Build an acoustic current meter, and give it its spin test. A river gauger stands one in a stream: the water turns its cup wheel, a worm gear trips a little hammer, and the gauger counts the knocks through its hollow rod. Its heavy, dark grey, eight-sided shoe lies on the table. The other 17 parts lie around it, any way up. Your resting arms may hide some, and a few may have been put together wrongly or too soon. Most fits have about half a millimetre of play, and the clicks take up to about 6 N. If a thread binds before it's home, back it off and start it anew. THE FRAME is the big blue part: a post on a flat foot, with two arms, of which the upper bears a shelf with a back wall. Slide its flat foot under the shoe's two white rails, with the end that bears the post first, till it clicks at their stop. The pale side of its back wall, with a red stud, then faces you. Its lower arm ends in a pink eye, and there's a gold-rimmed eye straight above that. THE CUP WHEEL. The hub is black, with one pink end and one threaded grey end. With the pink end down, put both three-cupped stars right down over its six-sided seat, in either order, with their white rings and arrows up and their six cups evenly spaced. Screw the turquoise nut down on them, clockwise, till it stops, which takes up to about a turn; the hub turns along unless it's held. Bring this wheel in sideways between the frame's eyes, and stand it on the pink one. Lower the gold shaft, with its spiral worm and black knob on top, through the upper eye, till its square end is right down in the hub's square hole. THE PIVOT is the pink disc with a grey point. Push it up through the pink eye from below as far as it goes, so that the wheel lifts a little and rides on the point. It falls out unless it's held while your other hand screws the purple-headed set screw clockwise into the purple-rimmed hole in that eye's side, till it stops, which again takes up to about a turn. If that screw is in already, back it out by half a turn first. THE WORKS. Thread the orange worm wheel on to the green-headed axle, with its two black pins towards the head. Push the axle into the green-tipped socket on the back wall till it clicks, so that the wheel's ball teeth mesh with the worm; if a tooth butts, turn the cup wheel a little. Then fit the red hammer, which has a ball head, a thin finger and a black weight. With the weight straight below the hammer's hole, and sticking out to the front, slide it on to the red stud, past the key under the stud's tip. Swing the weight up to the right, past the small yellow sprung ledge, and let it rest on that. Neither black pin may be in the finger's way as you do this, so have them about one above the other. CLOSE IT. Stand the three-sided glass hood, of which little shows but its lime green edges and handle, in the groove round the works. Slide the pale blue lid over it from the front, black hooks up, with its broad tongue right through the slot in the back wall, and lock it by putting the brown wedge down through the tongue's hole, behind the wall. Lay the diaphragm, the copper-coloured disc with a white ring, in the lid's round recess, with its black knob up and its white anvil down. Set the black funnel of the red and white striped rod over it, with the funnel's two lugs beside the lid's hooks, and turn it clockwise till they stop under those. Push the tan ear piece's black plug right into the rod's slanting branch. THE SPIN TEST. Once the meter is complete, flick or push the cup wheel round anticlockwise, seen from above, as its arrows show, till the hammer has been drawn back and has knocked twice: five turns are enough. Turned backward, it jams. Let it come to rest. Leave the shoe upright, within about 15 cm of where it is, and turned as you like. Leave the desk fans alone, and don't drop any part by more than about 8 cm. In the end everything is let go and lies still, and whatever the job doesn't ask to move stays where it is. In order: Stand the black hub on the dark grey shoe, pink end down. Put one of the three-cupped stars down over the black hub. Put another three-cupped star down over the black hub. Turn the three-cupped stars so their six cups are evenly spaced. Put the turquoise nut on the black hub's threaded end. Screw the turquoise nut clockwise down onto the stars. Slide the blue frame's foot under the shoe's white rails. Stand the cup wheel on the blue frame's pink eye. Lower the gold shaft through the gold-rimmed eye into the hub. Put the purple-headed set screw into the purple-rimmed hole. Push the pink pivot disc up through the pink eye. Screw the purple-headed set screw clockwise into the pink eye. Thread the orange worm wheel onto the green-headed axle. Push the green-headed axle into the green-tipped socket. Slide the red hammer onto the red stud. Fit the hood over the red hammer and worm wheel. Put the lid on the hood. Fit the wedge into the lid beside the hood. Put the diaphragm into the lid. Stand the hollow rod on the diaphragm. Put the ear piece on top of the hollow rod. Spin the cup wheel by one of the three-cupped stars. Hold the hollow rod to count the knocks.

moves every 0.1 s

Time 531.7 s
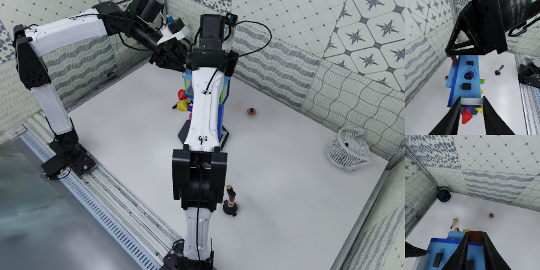C552 R519625423527555579592509462021 L494633420581548466463497407034

R501506501494503488490
R502508501495503492490
R503510500496502494490
R503512500496502495490
R503512500496503496490
